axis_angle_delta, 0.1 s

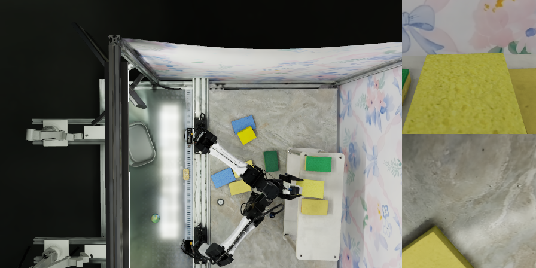R 275 -46 126, 13 -2 -99, -39 -92 -3, 85. L 441 85 410, 98 -9 -20, -9 -100 3, 64. Camera 5 357 2005, 0 -2 -100, 100 0 0

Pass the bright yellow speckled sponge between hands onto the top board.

right position: -1.9 4.2 -0.9; rotation: 0.09 -0.15 0.98 22.8; gripper: 8.4
left position: 4.3 0.0 -0.5; rotation: -0.38 -0.91 0.17 2.9; gripper: 2.2
